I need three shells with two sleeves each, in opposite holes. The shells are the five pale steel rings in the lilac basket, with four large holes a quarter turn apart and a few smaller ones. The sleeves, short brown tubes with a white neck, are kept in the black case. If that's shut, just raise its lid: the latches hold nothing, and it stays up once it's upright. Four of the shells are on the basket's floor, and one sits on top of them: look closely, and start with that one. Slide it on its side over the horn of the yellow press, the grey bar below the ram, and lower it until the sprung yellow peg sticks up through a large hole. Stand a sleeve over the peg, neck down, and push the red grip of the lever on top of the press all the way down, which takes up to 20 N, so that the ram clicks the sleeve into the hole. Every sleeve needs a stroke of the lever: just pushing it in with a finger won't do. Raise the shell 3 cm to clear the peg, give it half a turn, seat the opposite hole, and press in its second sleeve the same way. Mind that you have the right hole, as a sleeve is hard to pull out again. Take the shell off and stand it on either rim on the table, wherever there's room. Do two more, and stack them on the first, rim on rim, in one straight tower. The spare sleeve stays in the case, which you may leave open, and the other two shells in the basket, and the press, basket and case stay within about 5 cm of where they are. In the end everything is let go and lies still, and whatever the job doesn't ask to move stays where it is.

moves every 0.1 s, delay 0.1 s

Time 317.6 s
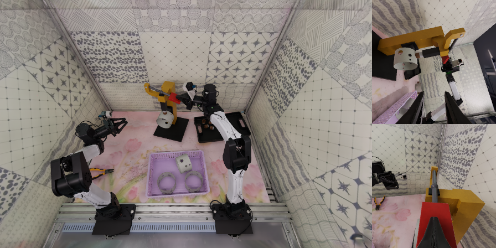C551 R483633409405503532531485594000 L413654384583494556506402481032

R496558504480500494500
R496558504479500494500
R496558504479500494500
R496558504479500494500
R497558501472500492500
R497559498466500490500
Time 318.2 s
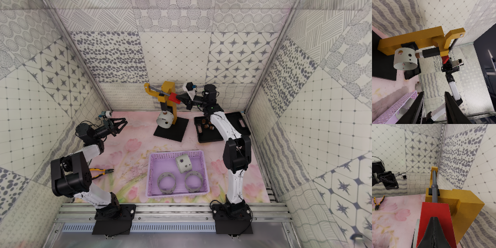C551 R483633409405503532531485594000 L413654384583494556506402481032

R497533498468500492500
R497508499474500496500
R497482501486500504500
R498460502496501511500
R500444501501504516500
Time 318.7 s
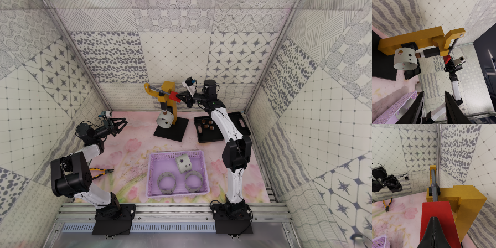C551 R484629408406509532532501595000 L413654384583494556506402481032

R504427499504506520500
R505426490505509513500
R505428479505510505500
R501437464505510502500
R497447453504510501500
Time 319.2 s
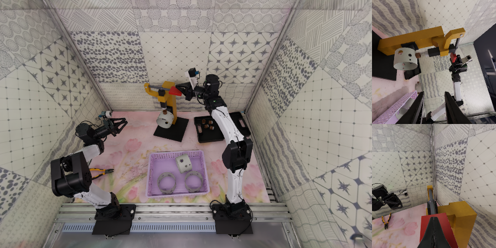C551 R484613408408498539539504592000 L413654384583494556506402481032

R496465458502509501500
R495476469500510508540
R495484482498513515540
R495501494493515520532
R496503498493517523507
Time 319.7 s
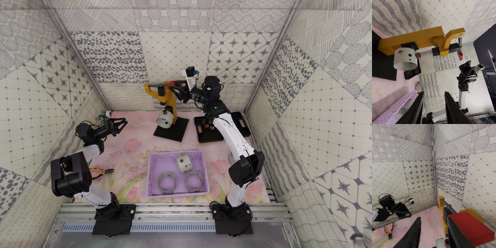C551 R478605392413492549548509587043 L413654384583494556506402481032

R501502501493518525500
R504499502494519527500
R505495502495520528500
R506495502496520529500
R506496501496520529500
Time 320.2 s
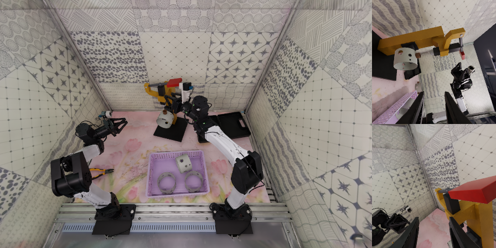C551 R474618393425485565559531575046 L413654384583494556506402481032

R507498501495520529500
R507502502495519529500
R505508504493519529500
R503519507492519528500
R500529509490519527500
